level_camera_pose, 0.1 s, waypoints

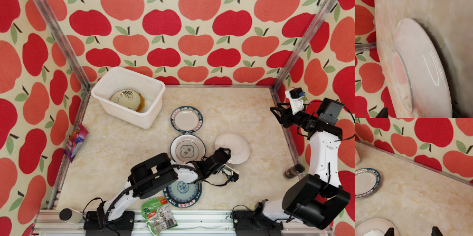R 413 663 476, -46 42 78, 86 0 51, 39. L 241 909 370, 65 48 60, -36 88 -31, 59. Camera 946, 1 84 54, 100 -1 0
R603666369454542578586500551039 L560727342565548560464588469059

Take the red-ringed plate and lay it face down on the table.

R603666369454542578586500551040 L554728338557563552453578458060
